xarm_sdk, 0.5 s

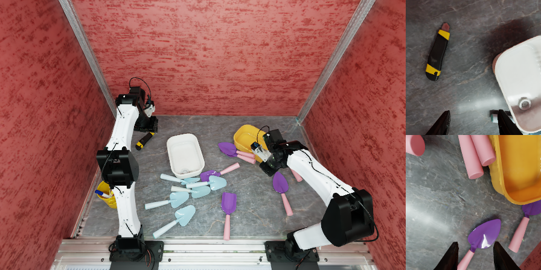R 309 -244 128, 29 -8 -95, 61 -76 25, 35. L 472 299 184, 26 -11 -96, -15 -99 7, 51. Camera -125 62 887, 63 -1 -78, 0 -100 2
right.set_servo_cartesian([308.9, -243.8, 128.2, 165.4, -9.8, 41.3])
right.set_gripper_position(333)
left.set_servo_cartesian([471.9, 299.3, 183.9, 175.9, -15.9, -7.8])
left.set_gripper_position(478)

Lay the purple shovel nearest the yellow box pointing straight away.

right.set_servo_cartesian([405.5, -166.8, 98.4, 152.8, -5.2, 68.7])
right.set_gripper_position(340)
left.set_servo_cartesian([529.5, 385.9, 93.4, 179.6, -19.0, -31.0])
left.set_gripper_position(486)
